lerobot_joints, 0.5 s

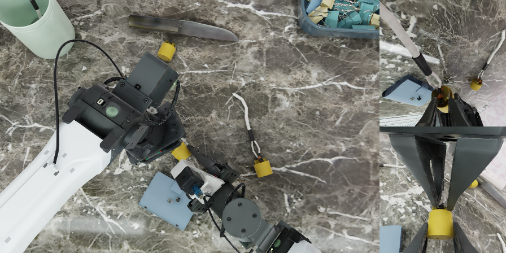R joints 51 98 24 53 10 -12, 277 -6 82, 71 61 -36, 70 -67 24, 31. L joints -35 113 91 -57 20 -62, 303 21 101, -7 -37 -93, 44 -84 31, 17. Camera 225 4 768, 16 -2 -99, -1 -100 2
{"right_j1.pos": 51.2, "right_j2.pos": 98.3, "right_j3.pos": 24.4, "right_j4.pos": 53.2, "right_j5.pos": 10.0, "right_j6.pos": -11.8, "right_grip.pos": 33, "left_j1.pos": -35.0, "left_j2.pos": 112.8, "left_j3.pos": 90.6, "left_j4.pos": -57.4, "left_j5.pos": 19.6, "left_j6.pos": -62.2, "left_grip.pos": 18}

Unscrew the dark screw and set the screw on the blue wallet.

{"right_j1.pos": 51.3, "right_j2.pos": 98.4, "right_j3.pos": 24.2, "right_j4.pos": 54.0, "right_j5.pos": 10.3, "right_j6.pos": -11.7, "right_grip.pos": 0, "left_j1.pos": -34.8, "left_j2.pos": 113.0, "left_j3.pos": 90.8, "left_j4.pos": -57.7, "left_j5.pos": 19.8, "left_j6.pos": -62.2, "left_grip.pos": 2}
